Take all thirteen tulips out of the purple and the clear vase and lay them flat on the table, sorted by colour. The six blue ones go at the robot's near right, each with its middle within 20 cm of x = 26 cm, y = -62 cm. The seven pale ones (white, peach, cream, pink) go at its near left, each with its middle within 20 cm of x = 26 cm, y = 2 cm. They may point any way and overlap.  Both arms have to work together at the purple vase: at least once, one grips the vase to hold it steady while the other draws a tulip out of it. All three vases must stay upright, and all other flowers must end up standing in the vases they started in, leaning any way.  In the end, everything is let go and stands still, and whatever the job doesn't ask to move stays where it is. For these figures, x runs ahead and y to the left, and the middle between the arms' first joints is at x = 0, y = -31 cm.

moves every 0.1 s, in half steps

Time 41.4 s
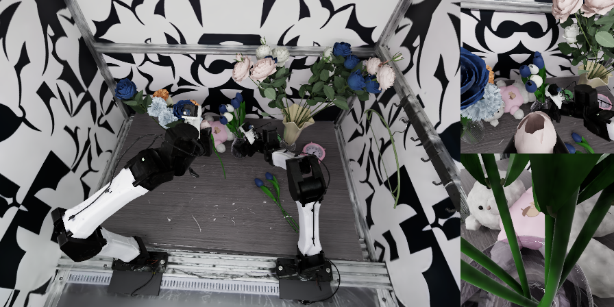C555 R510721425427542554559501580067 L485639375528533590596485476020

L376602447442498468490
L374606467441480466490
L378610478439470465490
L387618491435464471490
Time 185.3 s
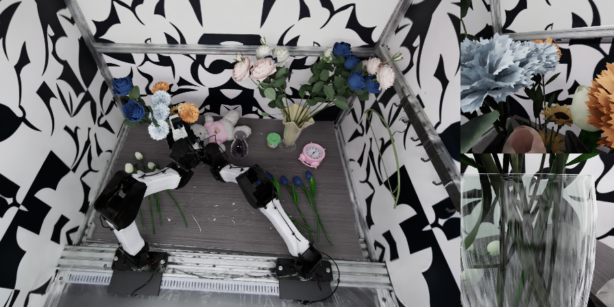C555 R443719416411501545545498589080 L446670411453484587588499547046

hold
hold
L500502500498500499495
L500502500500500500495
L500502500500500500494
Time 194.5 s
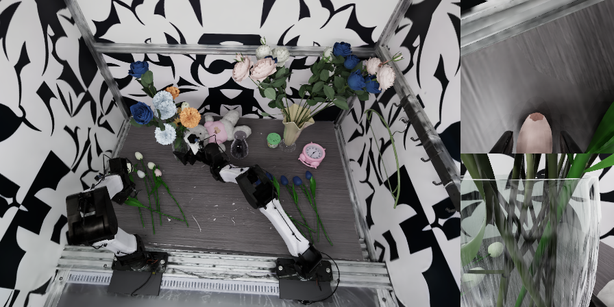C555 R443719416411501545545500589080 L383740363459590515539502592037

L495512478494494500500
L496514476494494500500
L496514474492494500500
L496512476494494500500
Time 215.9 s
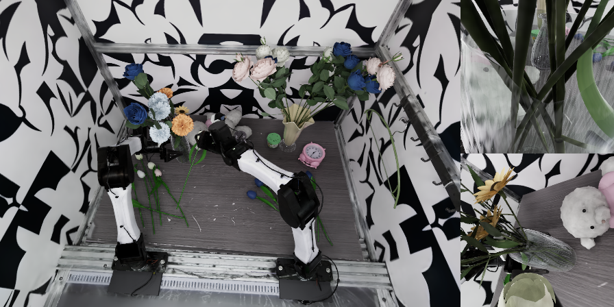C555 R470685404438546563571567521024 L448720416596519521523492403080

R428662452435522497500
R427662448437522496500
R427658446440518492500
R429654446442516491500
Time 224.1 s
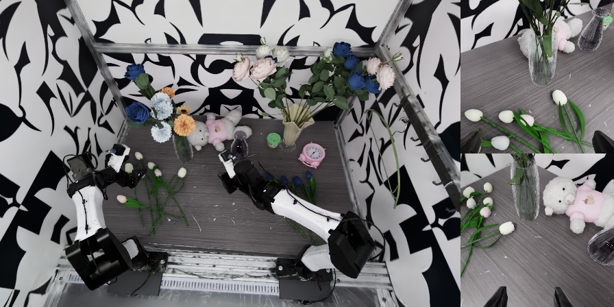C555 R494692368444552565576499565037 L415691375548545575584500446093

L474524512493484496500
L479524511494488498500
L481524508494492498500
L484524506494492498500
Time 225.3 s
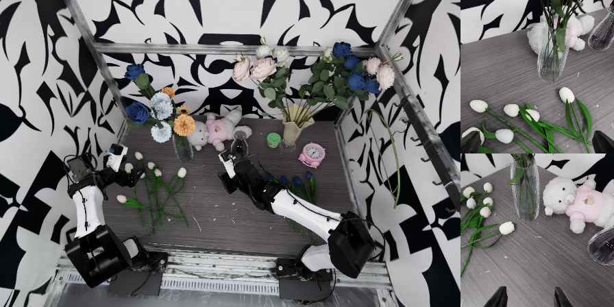C555 R494692368444552565576499565037 L412694376544547577587497452093

hold
hold
hold
hold
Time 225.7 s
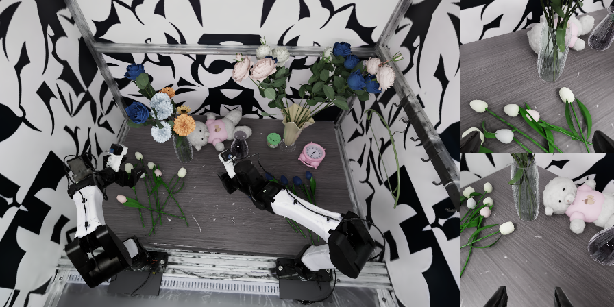C555 R494692368444552565576499565037 L412694376544547577587497452093

hold
hold
hold
hold
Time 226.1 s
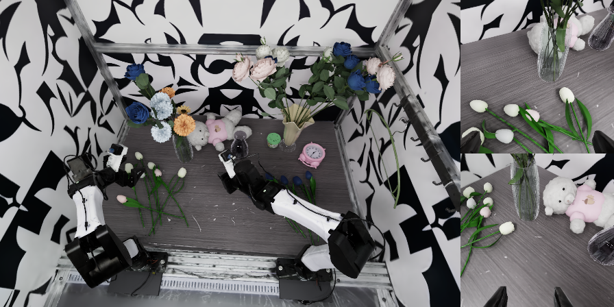C555 R494692368444552565576499565037 L412694376544547577587497452093

done
